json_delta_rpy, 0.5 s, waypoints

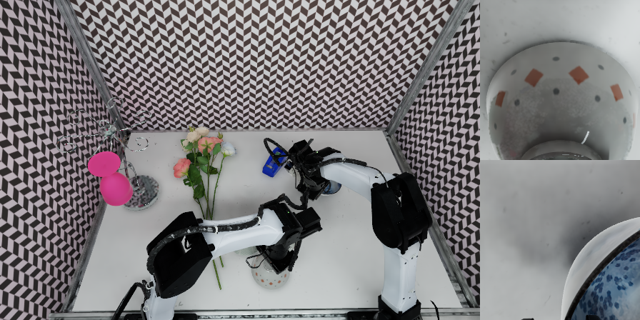R 401 -176 56, 25 -26 -93, 66 -66 36, 26. L 158 -10 70, 0 1 -100, -80 -60 -1, 45. Camera -111 82 873, 62 0 -78, -1 -100 -1

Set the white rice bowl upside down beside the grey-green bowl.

{"right": {"position": {"x": 0.1, "y": -0.1, "z": -2.0}, "rotation": {"roll": 0.3, "pitch": 0.2, "yaw": 0.2}}, "left": {"position": {"x": 1.9, "y": -0.1, "z": -4.0}, "rotation": {"roll": -0.3, "pitch": 0.3, "yaw": 0.7}, "grip": 0.00}}
